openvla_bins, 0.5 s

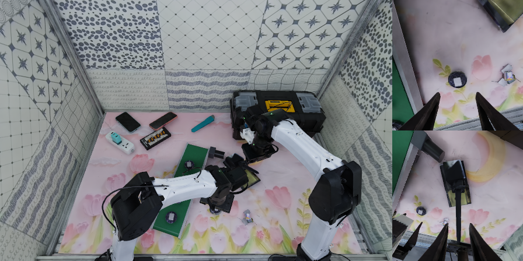R 217 113 844, -3 58 81, 95 -25 21, 34. L 78 276 838, 6 52 85, 94 26 -22, 60. Camera 887, 0 -64 -77

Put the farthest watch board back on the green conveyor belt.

128 128 128 128 128 128 100 127 134 135 128 128 128 173
